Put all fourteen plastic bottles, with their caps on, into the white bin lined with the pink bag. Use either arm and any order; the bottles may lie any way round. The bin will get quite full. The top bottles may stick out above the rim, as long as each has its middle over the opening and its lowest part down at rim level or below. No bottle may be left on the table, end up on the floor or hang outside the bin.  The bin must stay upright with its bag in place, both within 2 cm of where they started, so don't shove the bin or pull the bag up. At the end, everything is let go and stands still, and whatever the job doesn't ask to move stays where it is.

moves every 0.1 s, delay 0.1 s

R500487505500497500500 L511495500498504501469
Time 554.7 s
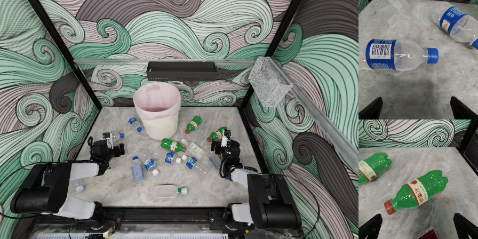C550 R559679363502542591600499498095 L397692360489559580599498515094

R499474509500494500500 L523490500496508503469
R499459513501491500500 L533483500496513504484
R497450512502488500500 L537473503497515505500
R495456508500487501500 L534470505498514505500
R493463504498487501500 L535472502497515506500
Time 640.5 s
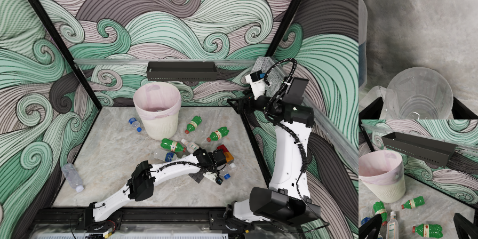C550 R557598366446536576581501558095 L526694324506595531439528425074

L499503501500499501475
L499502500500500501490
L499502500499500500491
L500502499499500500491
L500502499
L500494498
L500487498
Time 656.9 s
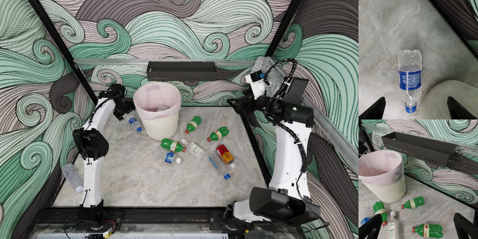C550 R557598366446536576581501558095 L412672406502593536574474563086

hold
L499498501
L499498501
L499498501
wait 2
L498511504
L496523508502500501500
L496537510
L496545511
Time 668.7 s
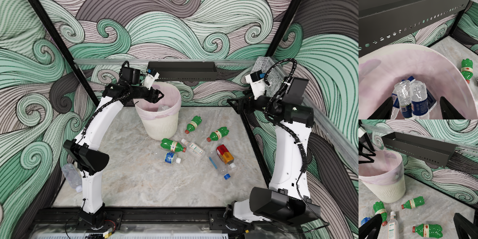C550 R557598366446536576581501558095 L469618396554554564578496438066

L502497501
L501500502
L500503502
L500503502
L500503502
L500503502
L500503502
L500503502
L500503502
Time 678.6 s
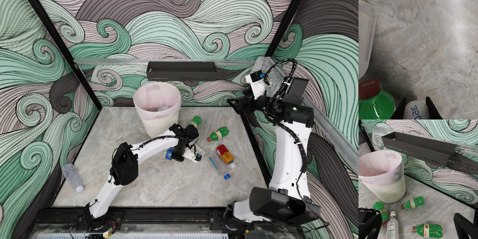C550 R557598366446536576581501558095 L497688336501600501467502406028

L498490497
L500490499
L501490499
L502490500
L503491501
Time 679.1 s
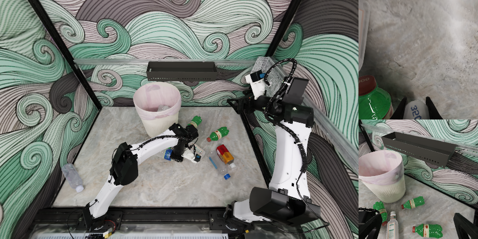C550 R557598366446536576581501558095 L496687335499600500467499406028

L503491501
L502494501
L501497499
hold
L500502499
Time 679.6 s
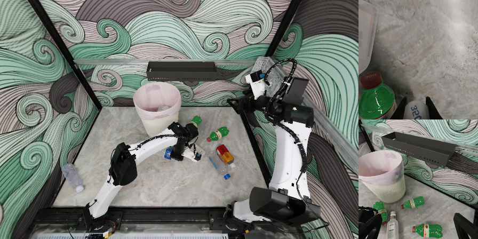C550 R557598366446536576581501558095 L497685336501600501467501406028

L500502499
L500502499
L500502499
L500502499
L500502499
L500502499
L499502500
L499502500
L499502500
L499502499
L499502499
hold
L499486504502497497507
L499470509504494493500
L498449514507490488500
L498432519510486483500
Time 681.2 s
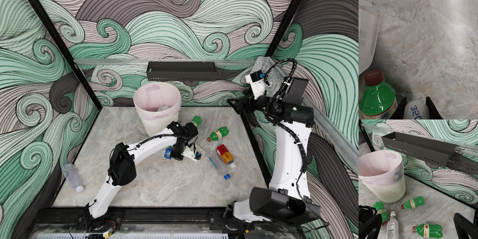C550 R557598366446536576581501558095 L496680337504600503470504405028

L497424521512485481500
L498422521513484479500
L499425520513485479500
L499428521513485479500
L499429522513485478500
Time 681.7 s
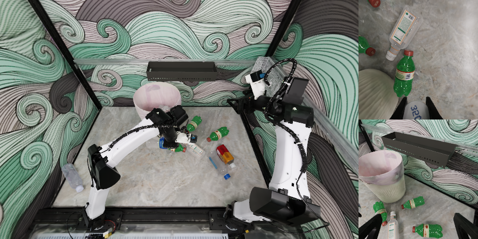C550 R557598366446536576581501558095 L492652342524595519490522403028

L498428523514485477500
L496426523515485477500
L496423523516485476500
L496421524517486475500
L494421524518486475500
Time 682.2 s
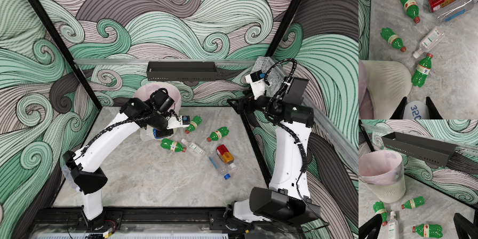C550 R557598366446536576581501558095 L487628347539584537514535407028

L492421524519486475500
L491420524519486475500
L489419526521486475500
L487417528522486475500
L487421531522487476500
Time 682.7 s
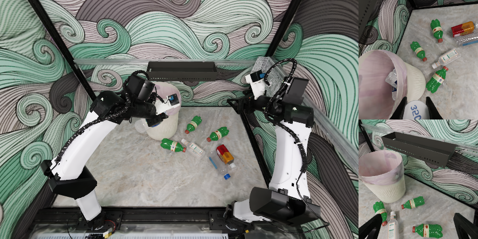C550 R557598366446536576581501558095 L481606352550566556536542417028

L487423534522487476500
L489431538522488478500
L491438540521489480500
L493444544520490481500
L495449548519490481500
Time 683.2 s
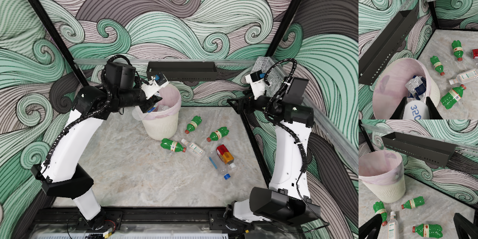C550 R557598366446536576581501558095 L475589362553546572555546430028

L500464555516490483500
L504480561513491485500
L505494562509491486500
L504499559507491487500
L504495545507493489500
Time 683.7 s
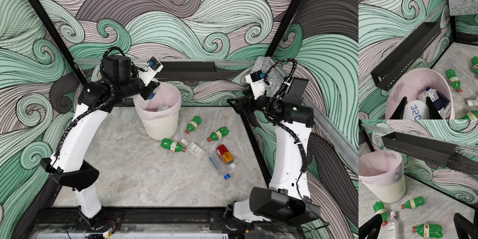C550 R557598366446536576581501558095 L472587379549534580568543440028

L503502542505493490500
L502507541503492490500
L499508541503491491500
L499520543499490492500
L498530543497490493500
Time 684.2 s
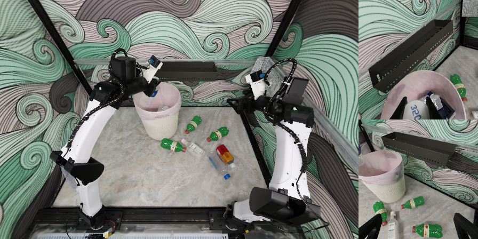C550 R557598366446536576581501558095 L472592388546534582575535443028

L496535543495489494500
L497524536498491495500
L496523534499491495500
L495524533498490495500
L493529535497489495500
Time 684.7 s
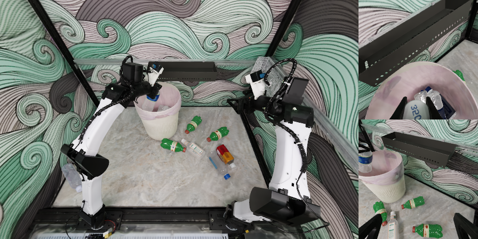C550 R557598366446536576581501558095 L470606396540544581580526446028

L494524532498490496500
L494530533497490496500
L493532531497490496500
L492536532496489496500
L493530529498490497500
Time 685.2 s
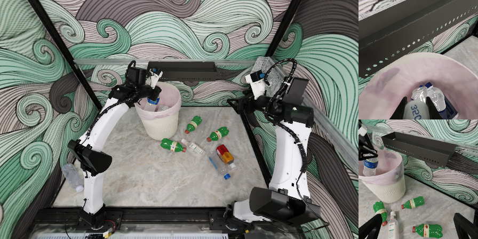C550 R557598366446536576581501558095 L468617402534551579585519451028

L494535531497490498500
L493538530496490498500
L492541531496490498500
L489543530495489498500
L488543529495488498500
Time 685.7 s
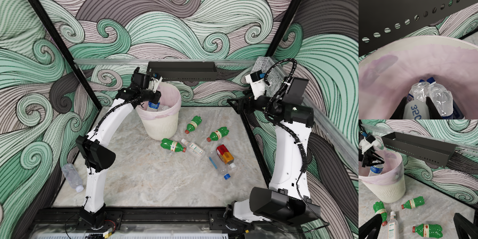C550 R557598366446536576581501558095 L465632408528559575589513456028

L490539526496489498514
L491535524497491498500
L494522519500493499509
L496512516502495500500
L497499511504497500500
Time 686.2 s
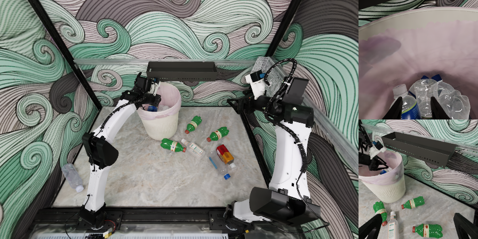C550 R557598366446536576581501558095 L463641411524564573592508462041

L498490507505499501500
L500475499507501501500
L501460492509504502500
L504445484511507502500
L505433479514509502500
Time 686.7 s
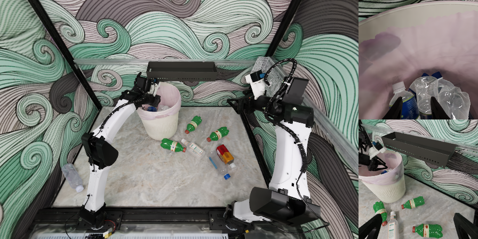C550 R557598366446536576581501558095 L462639409524566572591510460041

L509431477515510502500
L513435477515511501500
L512454486511508501500
L508470496509505500500
L504481503507503500500
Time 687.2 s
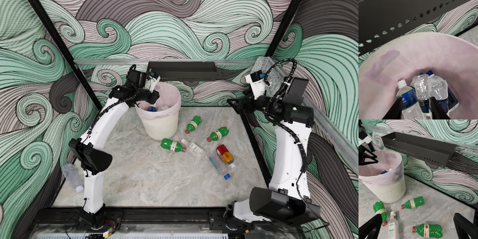C550 R557598366446536576581501558095 L464622400530560574586516452041

L503487505506501500500
L503486505506501499500
L503485506507501499500
L503485506507500498500
L503485506506500498500
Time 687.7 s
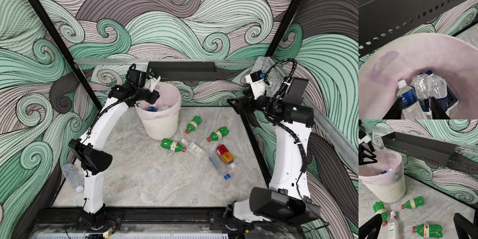C550 R557598366446536576581501558095 L464622400530560574585517451041

L502488505505500498500
L502491503504500499500
L501498502
hold
L500504499
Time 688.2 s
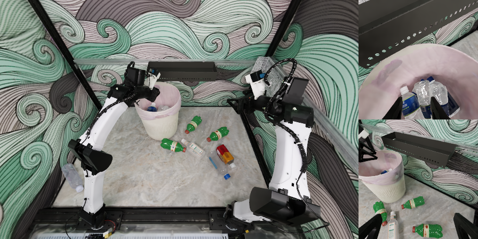C550 R557598366446536576581501558095 L465618401532554578586518452041

L500505499
L500505499
L500503498
hold
hold
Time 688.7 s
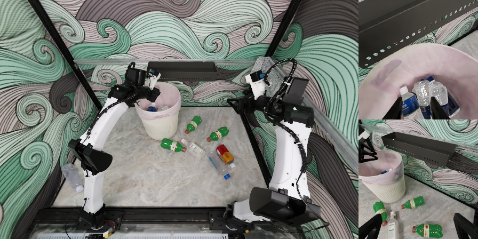C550 R557598366446536576581501558095 L465620401532555577586518452041

hold
L499498499
L499498499
hold
hold
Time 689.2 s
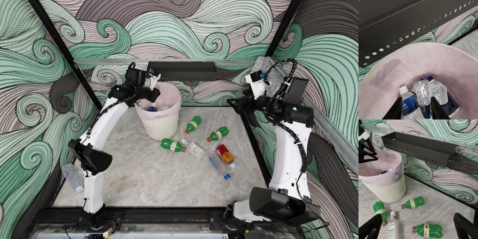C550 R557598366446536576581501558095 L465619401532555577586518452041

hold
L503490490501504501500
L507481480502507503500
L511474469503511505500
L516471462504514506500
L515473464504514505500
L516480463503514506500
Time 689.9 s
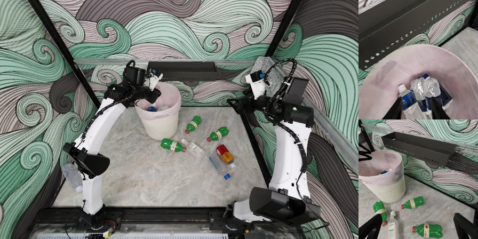C550 R557598366446536576581501558095 L469611391538554575578525443041

L516488463501515507500
L515499468499513508500
L518510467497514510540
L520517466496515512540
L516519474496512510533
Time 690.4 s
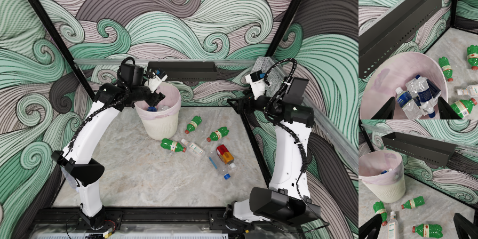C550 R557598366446536576581501558095 L475605377546554571566533432080

L517521473496513510513
L517524471496514511507
L516522473496513510500
L518525473496515511500
L517528474496515512500
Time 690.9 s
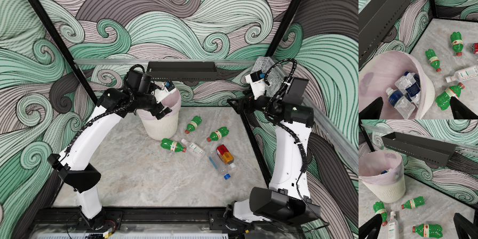C550 R557598366446536576581501558095 L483609366550561562549539422093

L515538478495516514500
L514545481494517515500
L511551487494517515500
L509554491493517515500
L508548494494515513500
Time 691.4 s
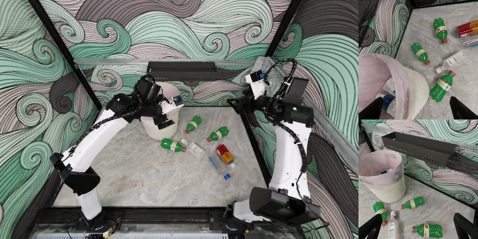C550 R557598366446536576581501558095 L487622359549572549526542413093

L509549495494515513500
L510559496493515514500
L509564497492514515500
L509570498491515515500
L509569500491515515500
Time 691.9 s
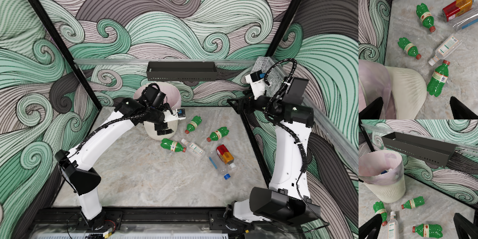C550 R557598366446536576581501558095 L488635357546579540506542409093

L509566499492515513500
L508566499492515513500
L506565497492515513500
L506560498492514511500
L505554498493511510500
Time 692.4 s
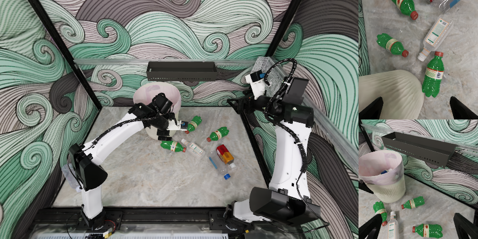C550 R557598366446536576581501558095 L489651357540587529485538409093

L504549497493510508500
L503544497493508507500
L503542496493507507500
L502541496492506507500
L502540495492505507500
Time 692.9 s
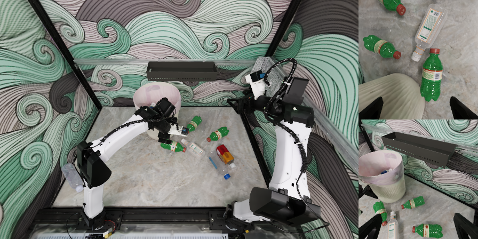C550 R557598366446536576581501558095 L490658357537589526475537410093

L501539495492505506500
L500538495492504506500
L500539495492504506500
L501538495492503506500
L500536495492502505500
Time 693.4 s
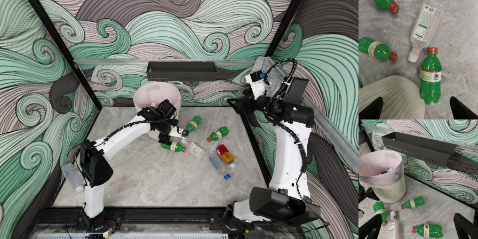C550 R557598366446536576581501558095 L490662357536590524470535411093

L500533495492502505500
L500530495492501505500
L500529495492501504500
L500528495492501504500
L500524495493501504500
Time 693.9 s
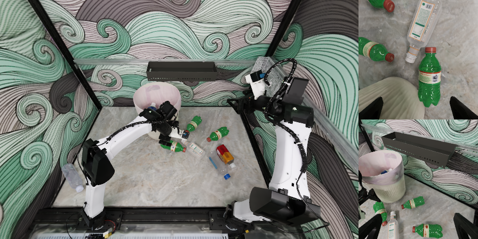C550 R557598366446536576581501558095 L490666357534592521468532411093

L499515495495500503500
L498505495497500501500
L499499496
L499498498
L498498498
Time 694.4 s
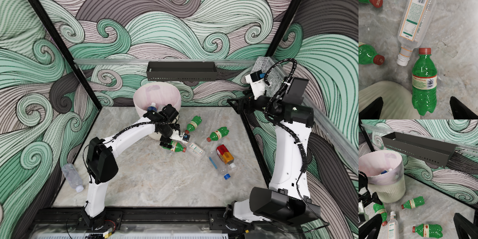C550 R557598366446536576581501558095 L490670356533593517467528410093

L498498499
L499498499
L499498500
L499497500
L500497500
